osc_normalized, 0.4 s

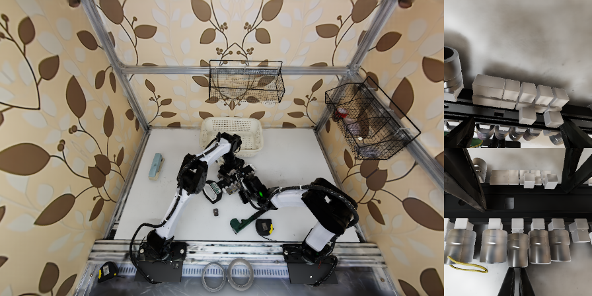R 283 -45 21, 54 37 -75, 55 -83 -1, 4. L 362 -5 33, -23 -21 -95, 74 -67 -3, 89. Camera -137 43 890, 62 2 -78, 1 -100 -1

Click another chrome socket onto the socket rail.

[-0.003, 0.004, 0.003, 0.004, -0.004, 0.000, 0.92, 0.000, 0.000, 0.000, 0.000, 0.000, 0.000, -0.95]
